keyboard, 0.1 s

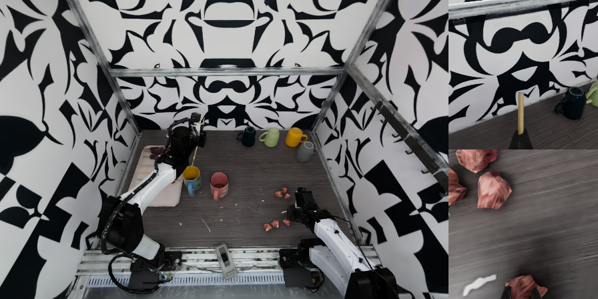R 342 885 321, 8 91 41, 98 0 -18, 17. L -92 594 595, 32 16 93, 94 10 -33, 3. Camera 909, 1 78 62, 100 -1 0

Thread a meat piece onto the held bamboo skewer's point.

R> a5 r11 w2 i1 j1 x3 L> d1 r2 w1 k1 l2 x3
